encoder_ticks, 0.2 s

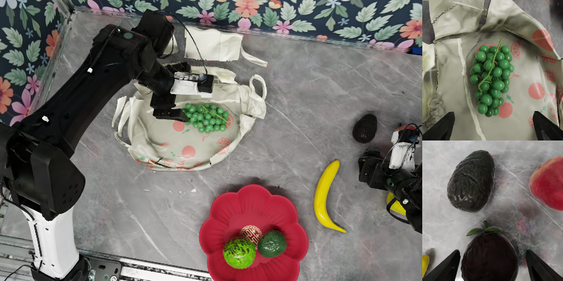R joints -17 96 45 -4 -10 -13, 374 -397 36, 57 -1 -82, -2 -100 0, 80. L joints -14 129 116 -68 28 73, 437 112 113, 0 -47 -88, -100 0 0, 87. Camera 166 1 732, 28 6 -96, 16 -99 -1
1850,3140,2557,2004,1937,1901,80,1885,3514,3366,1271,2363,2882,87

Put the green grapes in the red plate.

1848,3141,2560,2007,1930,1899,81,1885,3514,3366,1271,2363,2882,87
